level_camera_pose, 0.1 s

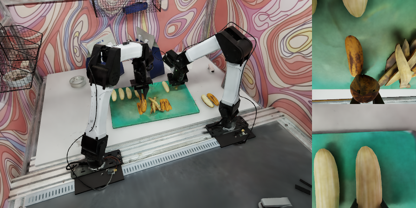R 106 668 895, -5 91 42, 98 -3 20, 24. L -71 627 743, 5 98 -19, 97 0 25, 16. Camera 709, -1 67 74, 100 1 0
R526667474495591542598497520024 L482657436505598481597500525016

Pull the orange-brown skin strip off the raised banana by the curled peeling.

R525669474492591540598499521023 L482657436505598481597500525015
